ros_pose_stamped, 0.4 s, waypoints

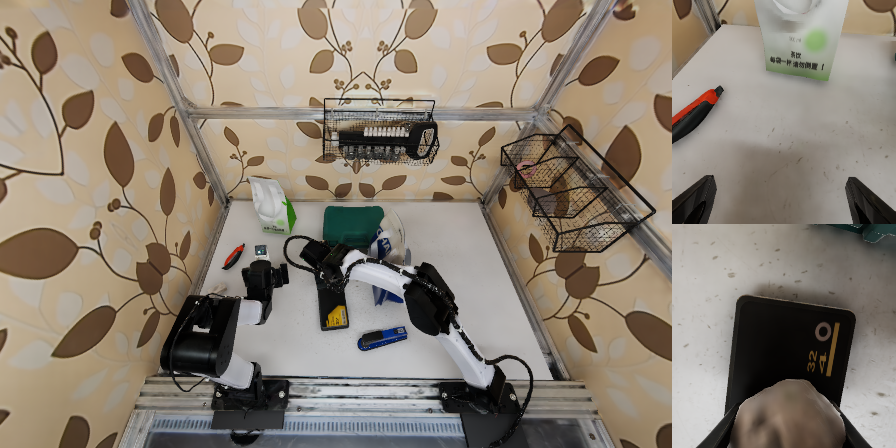R 335 100 48, 34 7 -94, 26 -97 2, 56. L 367 311 73, 85 14 -51, 16 -99 -2, 94. Camera -117 71 888, 64 1 -77, 1 -100 -1
right_pose: {position: {x: 0.3345, y: 0.0999, z: 0.0482}, orientation: {x: -0.976, y: -0.129, z: -0.175, w: 0.013}}
right_gripper: {position: 0.0556}
left_pose: {position: {x: 0.3670, y: 0.3114, z: 0.0731}, orientation: {x: -0.866, y: -0.064, z: -0.494, w: 0.046}}
left_gripper: {position: 0.0938}

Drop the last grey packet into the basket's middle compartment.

right_pose: {position: {x: 0.3275, y: 0.0888, z: 0.2101}, orientation: {x: -0.955, y: -0.121, z: -0.270, w: 0.026}}
right_gripper: {position: 0.0155}
left_pose: {position: {x: 0.3671, y: 0.3115, z: 0.0733}, orientation: {x: -0.865, y: -0.064, z: -0.495, w: 0.046}}
